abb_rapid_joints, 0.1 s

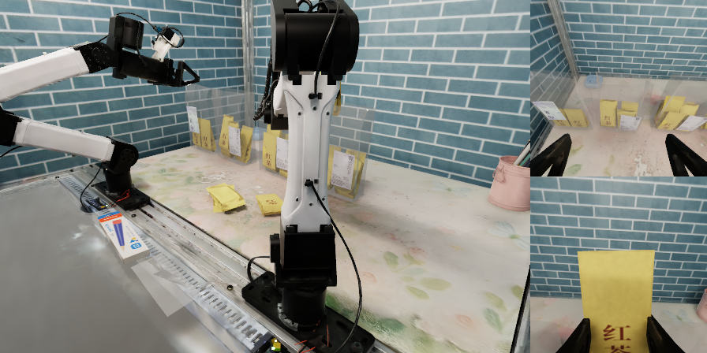R joints 45 96 51 50 44 -8, 405 -62 269, 100 1 6, 1 -100 7, 50. L joints -2 26 41 -31 -2 -3, 234 301 292, 96 0 -27, 1 -100 4, 92. Camera -292 -502 377, 67 63 -39, 68 -73 0
T_ROB_R: MoveAbsJ [45.5,96.0,51.5,49.9,44.3,-7.5], vmax, fine, tool0;
T_ROB_R: g_MoveTo 49.8;
T_ROB_L: MoveAbsJ [-1.6,26.2,41.5,-31.0,-2.0,-3.3], vmax, fine, tool0;
T_ROB_L: g_MoveTo 92.0;

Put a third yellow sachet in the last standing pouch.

T_ROB_R: MoveAbsJ [45.5,95.9,50.8,53.4,44.9,-6.7], vmax, fine, tool0;
T_ROB_R: g_MoveTo 39.0;
T_ROB_L: g_MoveTo 92.4;
